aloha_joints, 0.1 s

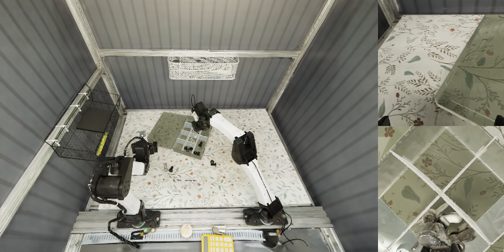R joints 31 147 137 -54 0 8, 513 4 74, 37 23 -90, 41 -91 -6, 18. L joints -2 93 25 43 -13 0, 399 326 81, 89 19 -42, 16 -98 -9, 94. Camera -129 71 877, 63 -1 -77, -2 -100 0
[-0.039, 1.622, 0.436, 0.755, -0.224, -0.005, 1.00, 0.539, 2.557, 2.400, -0.950, 0.002, 0.132, 0.19]

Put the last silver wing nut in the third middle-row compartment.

[-0.039, 1.622, 0.436, 0.755, -0.224, -0.005, 1.00, 0.542, 2.565, 2.409, -0.957, 0.005, 0.133, 0.00]
